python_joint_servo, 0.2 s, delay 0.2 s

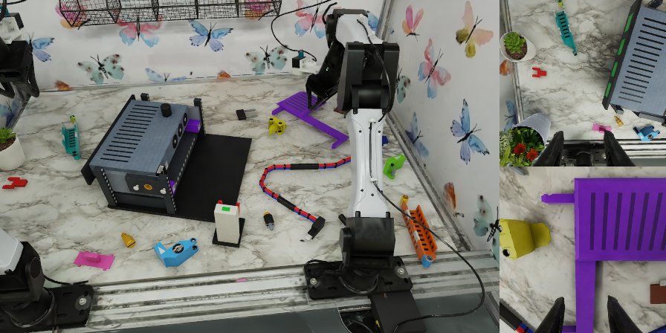R joints -7 146 138 -80 -13 -47, 501 -331 73, 7 23 -97, 65 -75 -13, 45. L joints 0 90 108 -92 0 -1, 297 303 301, 27 0 -96, -1 -100 0, 41. Camera -307 -70 685, 69 -6 -72, -10 -100 -1
right.servo_j([-0.129, 2.547, 2.417, -1.399, -0.226, -0.827])
right.gripper.move(0.045)
left.servo_j([-0.003, 1.564, 1.884, -1.612, 0.007, -0.010])
left.gripper.move(0.041)

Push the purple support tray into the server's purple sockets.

right.servo_j([-0.118, 2.535, 2.321, -1.301, -0.223, -0.814])
left.gripper.move(0.040)
